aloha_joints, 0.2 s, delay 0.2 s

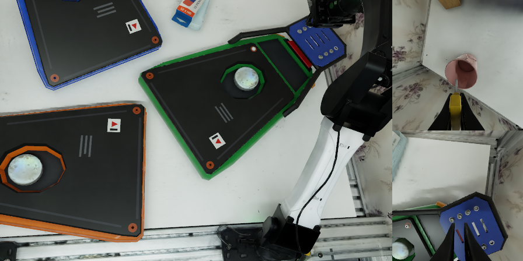R joints -19 139 138 -70 -8 -23, 519 -460 123, 36 4 -93, 9 -100 -1, 18. L joints 11 131 140 -80 0 76, 496 401 188, 34 6 -94, -85 -41 -33, 12. Camera -11 -5 735, 35 -20 -92, -7 -98 19
[0.197, 2.292, 2.445, -1.390, 0.003, 1.332, 0.12, -0.328, 2.433, 2.403, -1.223, -0.147, -0.397, 0.18]

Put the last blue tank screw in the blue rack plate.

[0.196, 2.492, 2.497, -1.353, -0.002, 1.333, 0.00, -0.427, 2.223, 2.174, -1.228, -0.178, -0.500, 0.19]
